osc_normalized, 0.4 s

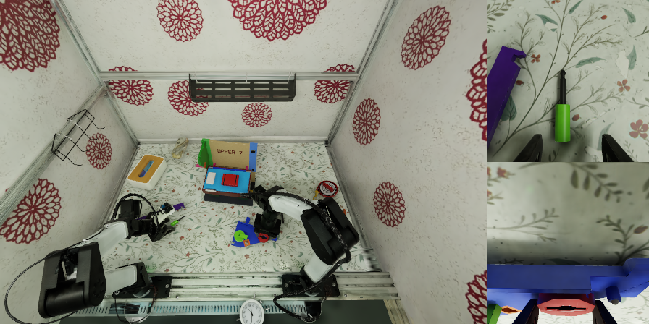R 178 -148 30, -22 11 -97, -28 -96 -5, 42. L 226 254 33, 38 -51 -77, -78 -62 3, 48. Camera -130 -64 879, 64 0 -77, -1 -100 0

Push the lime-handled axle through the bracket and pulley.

[0.000, 0.000, 0.000, 0.000, 0.000, -0.005, 1.00, 0.037, -0.039, -0.062, 0.008, -0.002, -0.004, -0.03]
